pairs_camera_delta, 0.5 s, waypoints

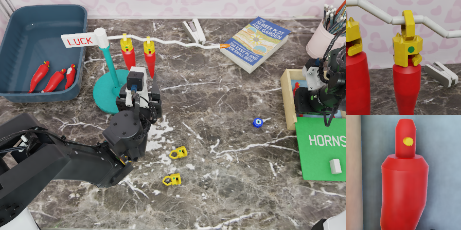R 371 -25 793, -5 15 99, 100 6 4, 33. L -68 -90 671, 10 -89 45, 99 9 -4, 44. Camera 716, 0 -46 -89

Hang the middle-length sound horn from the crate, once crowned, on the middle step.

R: position x=-4 y=+3 z=+5 rotation rx=+0.1 ry=-0.6 rz=+0.1 grip=-33 | L: position x=+4 y=+6 z=-1 rotation rx=-1.6 ry=+1.8 rz=+1.7 grip=-5
